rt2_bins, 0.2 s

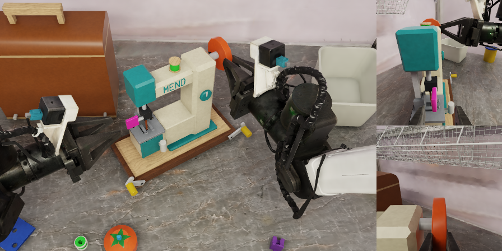R 450 -106 217, 85 51 9, 51 -86 0, 14. L 334 111 171, 51 -86 0, -86 -51 0, 28. Camera -29 0 681, 59 -4 -81, -2 -100 4

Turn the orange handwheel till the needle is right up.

0 128 128 127 127 129 128 255 128 128 128 128 128 128 177
